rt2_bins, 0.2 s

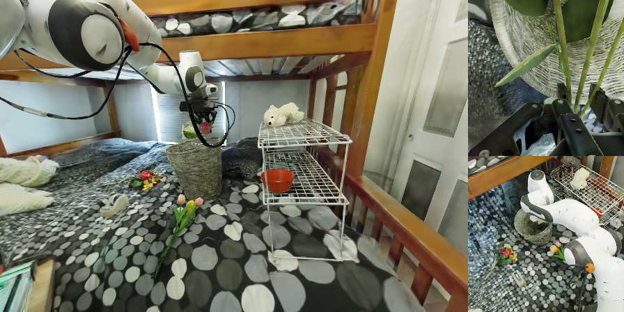R 733 415 330, 31 24 -92, -65 76 -2, 28. Camera 241 -387 476, 61 73 -30, 76 -64 -1

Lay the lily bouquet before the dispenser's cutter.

0 128 128 127 129 128 128 255
